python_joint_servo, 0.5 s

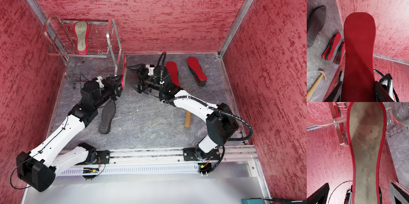R joints 40 91 64 19 -23 101, 339 67 298, 45 89 -12, -25 -1 -97, 95. L joints -29 58 45 0 8 -97, 314 111 291, 79 -57 -23, 28 0 96, 48. Camera -148 -24 955, 46 -2 -89, -4 -100 1
right.servo_j([0.701, 1.594, 1.122, 0.340, -0.405, 1.757])
right.gripper.move(0.095)
left.servo_j([-0.506, 1.011, 0.778, 0.004, 0.140, -1.699])
left.gripper.move(0.048)

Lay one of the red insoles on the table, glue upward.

right.servo_j([0.746, 1.706, 1.206, 0.339, -0.330, 1.783])
left.servo_j([-0.506, 1.009, 0.777, -0.003, 0.140, -1.698])
left.gripper.move(0.033)
